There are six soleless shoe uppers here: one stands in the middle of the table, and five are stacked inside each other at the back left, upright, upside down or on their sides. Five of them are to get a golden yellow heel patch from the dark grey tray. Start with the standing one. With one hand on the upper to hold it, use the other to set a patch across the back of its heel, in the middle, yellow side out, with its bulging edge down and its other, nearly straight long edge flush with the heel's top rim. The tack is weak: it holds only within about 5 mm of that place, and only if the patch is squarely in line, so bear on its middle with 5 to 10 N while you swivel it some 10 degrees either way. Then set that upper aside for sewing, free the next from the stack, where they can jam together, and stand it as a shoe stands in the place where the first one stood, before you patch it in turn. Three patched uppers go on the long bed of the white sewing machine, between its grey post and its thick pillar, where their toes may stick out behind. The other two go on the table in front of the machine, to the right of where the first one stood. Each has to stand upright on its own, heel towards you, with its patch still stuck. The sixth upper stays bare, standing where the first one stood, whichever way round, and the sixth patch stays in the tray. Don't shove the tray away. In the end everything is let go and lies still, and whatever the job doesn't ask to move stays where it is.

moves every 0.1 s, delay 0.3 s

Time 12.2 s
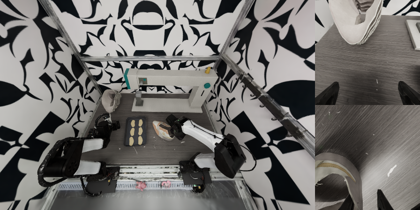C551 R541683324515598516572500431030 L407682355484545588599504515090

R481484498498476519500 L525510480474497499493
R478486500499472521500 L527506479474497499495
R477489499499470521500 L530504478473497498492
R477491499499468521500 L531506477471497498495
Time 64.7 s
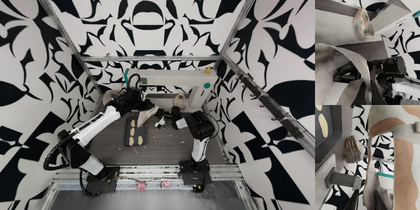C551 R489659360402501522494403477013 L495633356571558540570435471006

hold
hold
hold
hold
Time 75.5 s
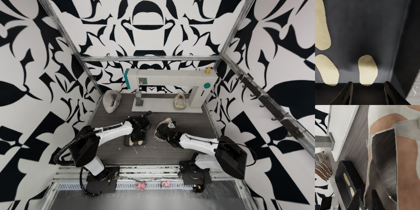C551 R505680336467568566550572451015 L467693318501600501599499511048

R502502499 L501514503500500500500
R502502499 L500510502
R501502499 L499509501
L498509501499500501491
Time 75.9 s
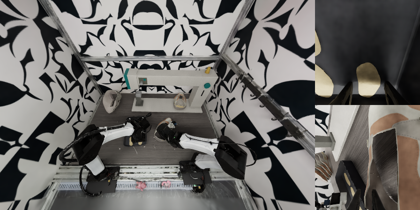C551 R505680336467567566549572451015 L467698318501600501599499511048

L498509501499500501491
L499509501499500501494
L500509502
L500509502
L500509503
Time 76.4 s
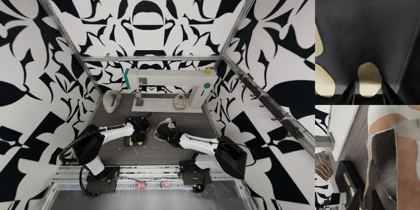C551 R505680336467567566549572451015 L467698318500600501599499511040

L500509501499500500489
L501508501499500500489
L500508501499500500494
L500508501
L500508500
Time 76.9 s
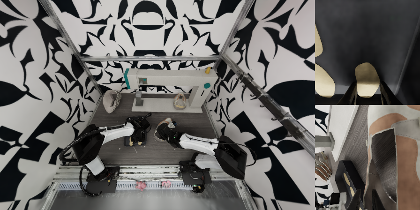C551 R505680336467568566549572451015 L467698318501600501599499511033

L500508500
L500508501499500500490
L500508501
L500508500
L500508500
L500508501
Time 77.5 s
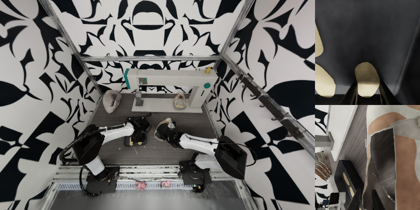C551 R505680335467568565550571451015 L467698318500600501599499511032

R500500500500500500495 L498508499499500501490
R500500500500500500495 L497508497498500502490
R500500500500500500487 L493496496498501504490
R500500501500500500490 L489483495498501506490
L490468498503506508490
L490454500507510510490
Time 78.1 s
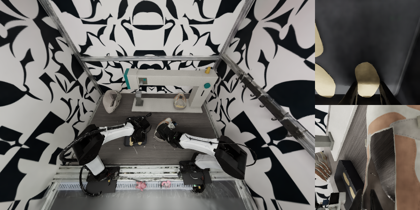C551 R505680336467568566549572451008 L467698318500600500599499510032

L492451504510510509490
L497449505514514506490
L499451505517517506490
R501502498499500499496 L501459503519520505490
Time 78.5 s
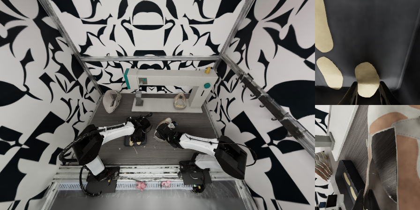C551 R505680336467568566549572451005 L466694317494600501600506505032

R501503497498499498496 L504465502520522505490
R501502495495498499496 L503471502520522505490
R501501494491497500496 L502475501520522505490
R501500495484496504496 L502477501520522505490
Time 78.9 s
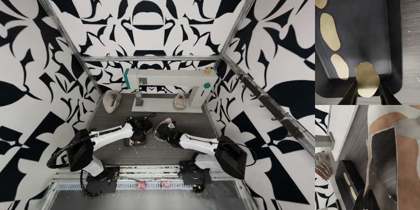C551 R505680336467568566549572451005 L468685317492599515599510488032

R502498497477496507496 L504475502520522504490
R505496505477498509496 L505474503521522503490
R506494512479501510496 L506474503521522503490
R502494510487501508496 L506474503521522503490
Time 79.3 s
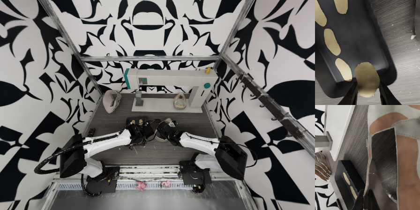C551 R506680337465572560548569446005 L470682314492595530592519467032

R498495504493499505496 L507473503521521502490
R496495499497498503496 L508473503521521502490
R496496499 L509472502521521501490
R495495499 L509472502521522501490
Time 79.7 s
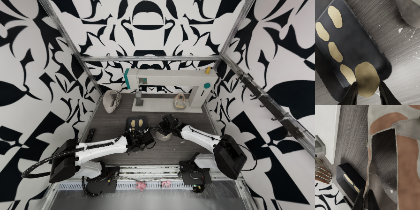C551 R509679340460579547541561432005 L471679312497589545581529449032

R496495500 L510472502521522501490
R497495501 L510471502521521500490
R497495502 L512471502521521500490
R498495504 L513471502522520500490
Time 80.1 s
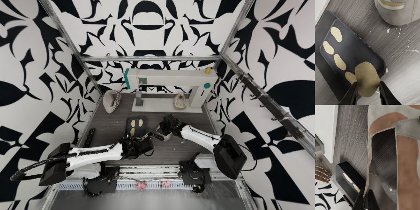C551 R508679340459579545542560432005 L473677309505582557565540436032

R498495504 L514471503522520500490
R499495505 L517471504523518501490
R499496505 L519470505523517501490
R499497504 L523470506524515501490
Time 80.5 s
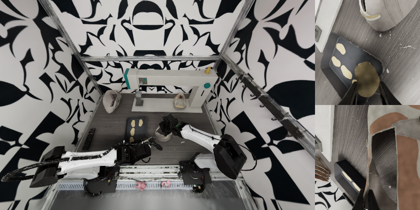C551 R508679339458580543542559431005 L475675307517573566546553429032

R500497503 L524471507525514501490
R500498503 L527472509526512501490
R500498503 L529474510526510501490
R500498503 L531476510527509502490
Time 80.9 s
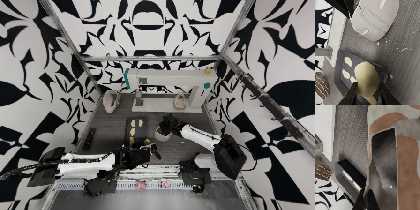C551 R507678339458580543541559431005 L480673306526563573527568432032

R500498502 L533474510527508501490
R501499502 L533474510527508501490
L532472510526507500490
L529471509525507499490
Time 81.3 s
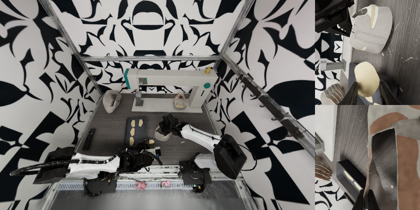C551 R507678339457579544541560431005 L488673308533549581510583445032

L527470507523506498490
L521470505518504496490
L516473504514503496490
L511476503511502496490
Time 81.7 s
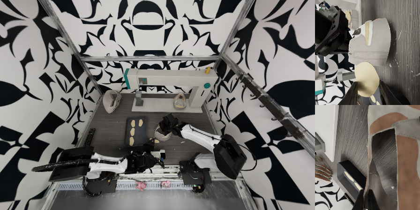C551 R507678340458579545541561432005 L496675310538535586496593464032

L508483502509501498490
L506487502508501500490
L505489502507500500490
L505489503507500500490
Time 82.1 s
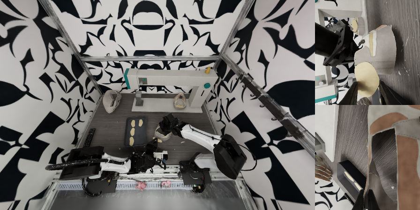C551 R507678340458579545541561432005 L500673311542526587490597476032

L504487502506500499490
L503484502505500498490
L502482502504499495490
L502482502503499494490
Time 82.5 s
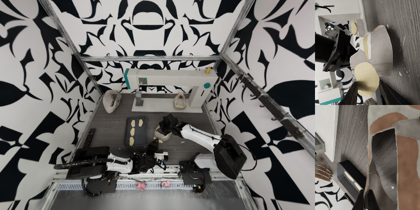C551 R507678340458579545541561432005 L502676311542524587481597482032

L501483502502498493490
L501485502502498493490
L501486502501498494490
L501488501501499495490
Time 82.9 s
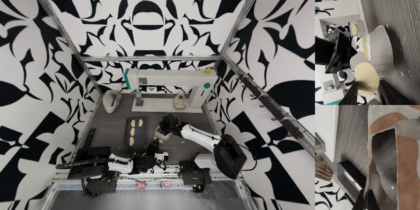C551 R507678340458579545541561432005 L502675311543523587478596485032

L501490501500499496490
L501491500500500496490
L501493500
L501496500
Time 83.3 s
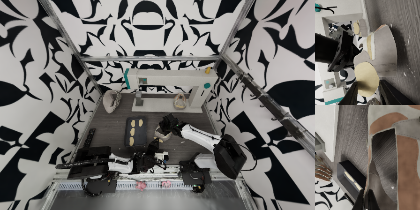C551 R507678340458579545541561432005 L502674311542521588481597486032

hold
hold
hold
L501501505
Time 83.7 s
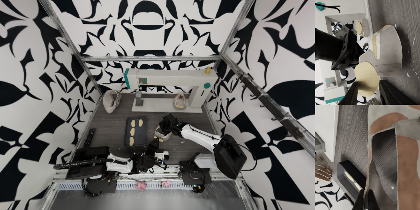C551 R507678340458579545541561432005 L502672311542520588484598486032

L501501509499500500490
L502502511
L503502508
L505502507499502501490
L506502506499503501490
L506502509499502502490
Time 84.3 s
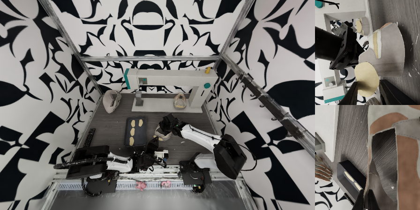C551 R507678340458579545541561432005 L501672314541520589485598485032

L506503509499502502490
L506503507499503502490
L505505504499503503490
L505505501499503503490
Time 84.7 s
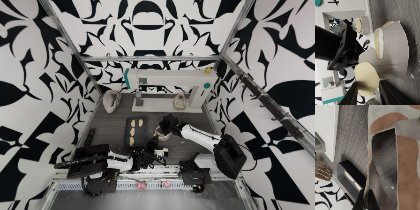C551 R507678340458579545541561432005 L501671316541520589485598484032

L504505500500502503490
L504505500500502503490
L504505500500502504490
L504505500500502503490
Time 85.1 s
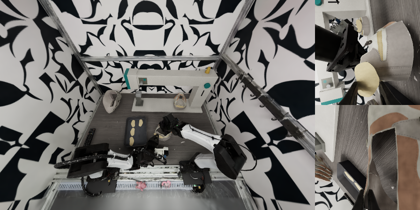C551 R507678340458579545541561432005 L502671317542521588486598484032

L502505500500501503490
L500506501
L499505501
L500503501
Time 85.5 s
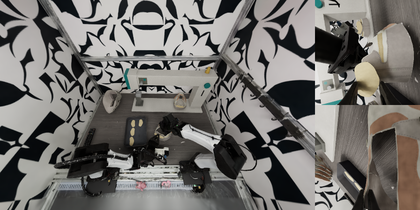C551 R507678340458579545541561432005 L503671317543521588485598484032

hold
hold
hold
hold
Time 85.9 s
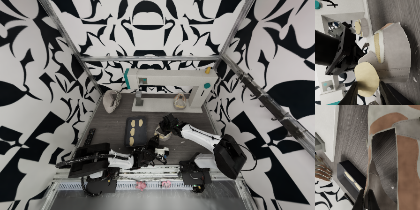C551 R507678340458579545541561432005 L503672317543521588483597484032

L500502502498499500490
L501503505497498500490
L502503507498499500490
L502503508
L501502508500501498490
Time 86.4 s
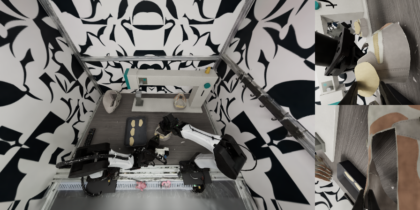C551 R507678340458579545541561432005 L503672318543522588482597484032

R499501498 L501501508501501497490
R498500498 L501502515504502497490
R497500497 L501503521506503496490
R495500495 L500504526507503496490
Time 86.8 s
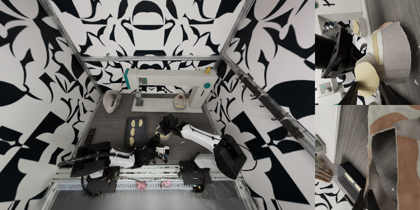C551 R508678341459579546540561432005 L504673319543523587482597483032

R491501491497496503496 L498505528507503497490
R489501489496495503496 L495506530507502498490
R486502485494494505496 L492508534506501499490
R482503480492492506496 L490509532506499502490
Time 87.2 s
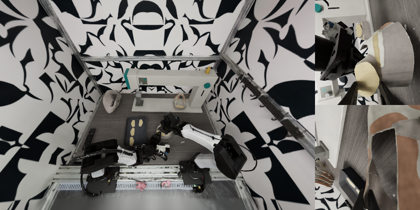C551 R512677344464578551540562432005 L507674324548517586485598489032

R478505476490490507496 L488510530505497505490
R476506472489488507496 L487510525504495507490
R474508469487487507496 L486511522503494509490
R474510467486486507496 L486512520502494511490
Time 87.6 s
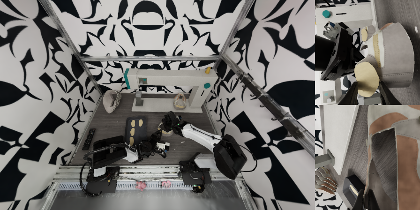C551 R515676348470576558538565434005 L509674328555509583488599497032

R475512465486486507496 L487513519502494512490
R475513464485486507496 L487514518502494513490
R476514463485486506496 L488515517502494515490
R476515463485486506496 L488515517500494512490
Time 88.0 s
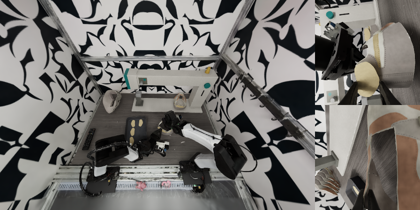C551 R515674350470574560536567435005 L508673330555506583488599501032

R476516462484486506496 L488515517499494509490
R477516462484486506496 L489515516497494506490
R477516462484486506496 L489516516496494505490
R477516462484486506496 L489515516495494503490
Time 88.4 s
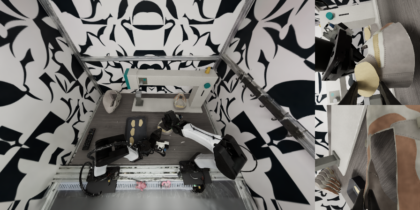C551 R515674350470573561536568436005 L508673330555505583485599504032

R477516462484486506496 L489516516494493501490
R477516462484486506496 L489516516493493500490
R476515463484486506496 L488515517493493498490
R476515463485486506496 L488515517492493497490
R475515463485486506496 L488515517491492496490
R475514464485486507496 L487514517491492494490
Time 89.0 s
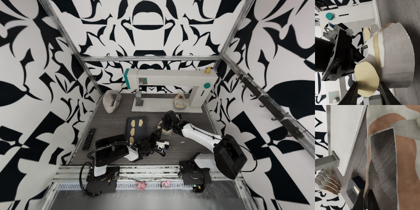C551 R515674350470574561536567436005 L508673330556506583485599503032

R474513464485486507496 L487514518490491493490
R474513464485486507496 L486514518490491493490
R473512465486485508496 L486514518490491492490
R472512465486485508496 L485514518489490492490
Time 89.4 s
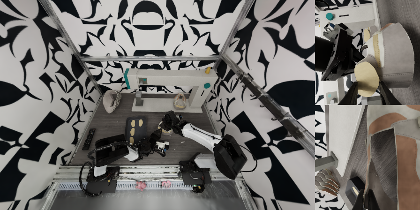C551 R515675350471575560537567435005 L509673330557506582488599501032

R472511465486485508496 L485513518489490491490
R472511465486485509496 L485513519491490494490
R471510466486486509496 L484513519493490498490
R471510466486486509496 L484513519495490500490
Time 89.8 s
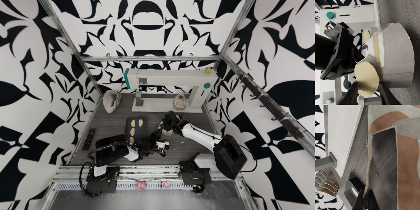C551 R516675349472575560537566434005 L509674330557507582492600498032

R471510466486486509496 L484513519496490502490
R471510466486486509496 L484513519497490504490
R471510466486486509496 L484513519498491505490
R471510466486486509496 L484513519499491507490
R471510466486486509496 L484512519500491509490
R471510466486486509496 L484510511498490509490
R471510466486486509496 L484509504496489509490
R471511466486485509496 L483508500495489509490
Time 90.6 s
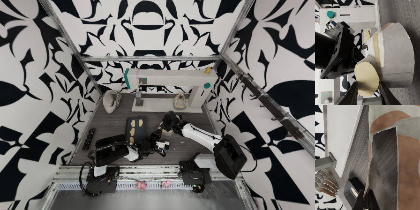C551 R516675349472575560537566434005 L509674329557507582493600497032

R473511467487486508496 L483507497494489508490
R475510468487488507496 L485507496495491507490
R478510470488489506496 L486507496495493506490
R481509473489491506496 L488506496496494506490
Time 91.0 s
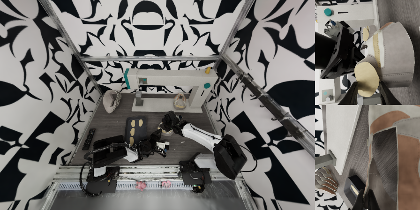C551 R514675348469576558538565434005 L508673328554509584491599495032

R482508475490492506496 L489505496496495505490
R484508477491492505496 L490504495496495505490
R486508479491493504496 L490504495496496504490
R487508480492494504496 L491504497497497504490
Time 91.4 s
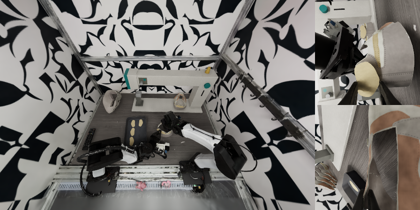C551 R512676346465577554539564434005 L507673326550513586488599491032

R489507483493495504496 L492504499498497503490
R490506484493496503496 L493504500499498503490
R491506484493496503496 L493504501499498503490
R491506485493496503496 L493504501499498503490
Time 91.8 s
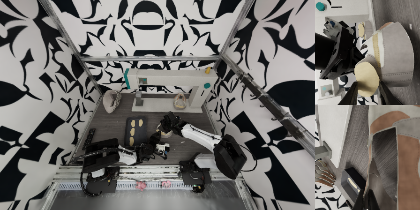C551 R511676345463577552540563434005 L506673324548516586487599489032

R491506485494496503496 L493504501499498503490
R491506485494496503496 L493504501499498503490
R491506485494496503496 L493503502499498503490
R491506485494496503496 L494503502499499503490
R491506486494496503496 L494503502499499503490
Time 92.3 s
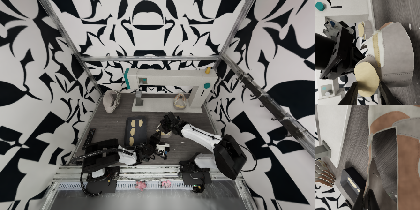C551 R511676344463577551540563434005 L506673324547516587487599489032

R491506486494496503496 L494503502499499503490
R491506486494496503496 L494503502499499503490
R491506485494496503496 L494503502499499503490
R491506486494496503496 L494503502499499503490
R494504491496498502496 L496502502499499501490
R498502497499499501496 L499500501500500500490
R499501499499500500496 L500500501500500500515
R500500501500500500496 L500500501500500500515
R500500501 L500501502500500500511
L498504502500499502500
L492503491499500502500
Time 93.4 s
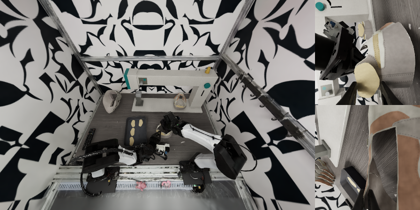C551 R510677344463578551541563434005 L506673324547516587487599489040

R499499501 L487503481498502503500
R495488514505497500496 L478494475494506499500
R493476528510494499496 L470482473491509495500
R493475545514495498496 L471471482490509488500
R494482553515495496496 L475472488490507486500
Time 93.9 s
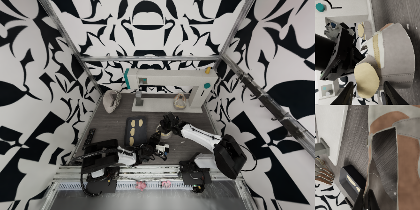C551 R509677343461578549541562434005 L505674322548517586485598488045

R496494555515496494496 L478481492490506488500
R499499544513498494496 L482493494491505492500
R498495547514498495496 L480494499492502491492
R498492551515498495496 L479494505492499489492
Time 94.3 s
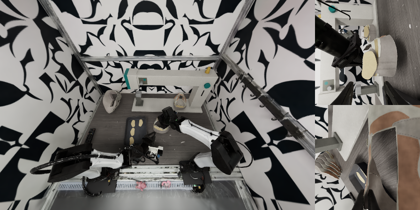C551 R504670352455573552545569443005 L496663317556517581495598483046

R497491560516498495496 L475490510492496486495
R500493547513499495496 L481492506494497488500
R500495546513498494496 L482494509494495488500
R500496548513498494496 L481499513494494488500
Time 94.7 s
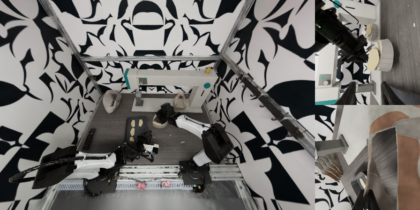C551 R501670363454570555549572451005 L490659319557517580504597476038

R499496557514498494496 L476499519493491486500
R503498545512500494496 L481498512495493488500
R502499544512500494496 L482495512495493487500
R499499546511499494496 L480495515495492485500
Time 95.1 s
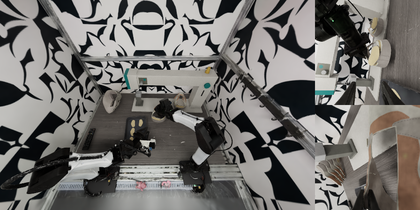C551 R498668374453566558553574459005 L484657324553516583515595472038

R497500552511499494496 L476495519494491485500
R492504552509500494496 L474495521493489484495
R488507548507501494496 L474495522493489482495
R489508540506502494496 L479495519494491484500
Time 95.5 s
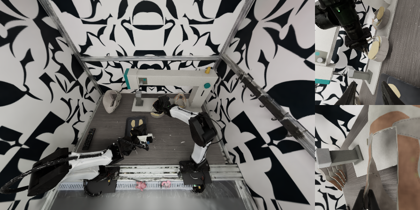C551 R494668385452563561557575467005 L478657331546516587527591469038

R487512535503503494496 L478493522494490483500
R483516531500504494496 L478492524493489481500
R486516525500504494496 L482492520494491484500
R489518522500504495496 L481494522493490483500
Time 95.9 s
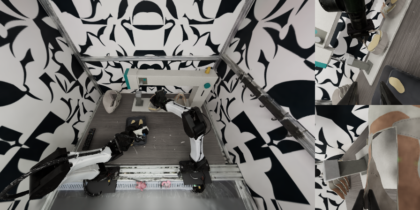C551 R488667398451560563558577472005 L469658339536517592542585468033

R494520520499505496496 L479497524492489483500
R500518521499506496496 L482498520493491486500
R502518519499507496496 L480498521493490485500
R503519516499506496496 L479500523492489484500
